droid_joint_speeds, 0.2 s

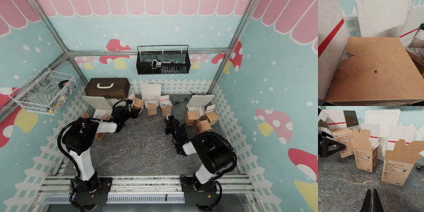R joints 23 97 21 66 -4 0, 368 -125 109, 86 47 -19, 48 -88 0, 2. L joints -19 116 55 44 8 2, 501 109 94, 85 -43 -30, -45 -89 0, 70. Camera -55 -76 795, 63 0 -77, 0 -100 0

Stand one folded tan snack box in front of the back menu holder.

[0.00, 0.00, 0.00, 0.00, 0.00, 0.00, 0.98, -0.10, 0.18, 0.03, 0.16, -0.08, -0.02, 0.33]
